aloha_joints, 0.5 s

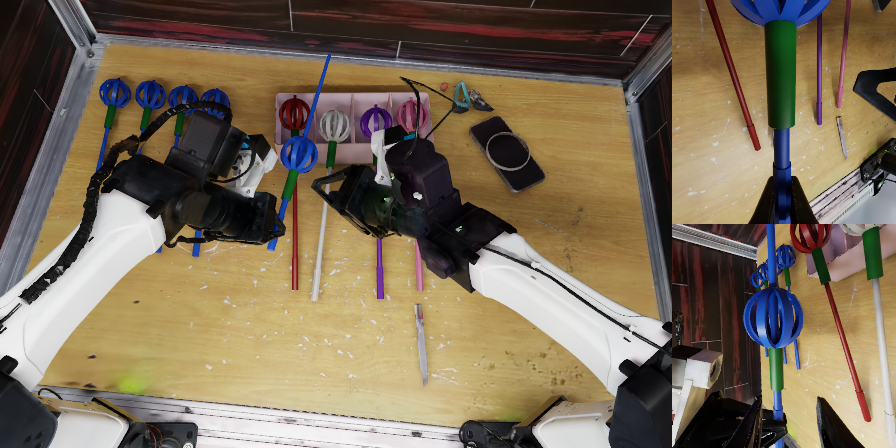R joints 35 89 60 -3 -18 67, 337 7 194, 47 73 -50, -8 -53 -84, 39. L joints -27 90 75 -52 23 -19, 291 83 166, 14 -51 -85, -26 -84 47, 11. Camera 1 6 846, 40 -2 -92, 0 -100 2
[-0.471, 1.564, 1.308, -0.914, 0.398, -0.333, 0.12, 0.618, 1.548, 1.053, -0.059, -0.315, 1.163, 0.42]

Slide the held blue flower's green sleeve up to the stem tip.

[-0.479, 1.562, 1.323, -0.914, 0.420, -0.352, 0.11, 0.620, 1.533, 1.043, -0.032, -0.324, 1.166, 0.42]
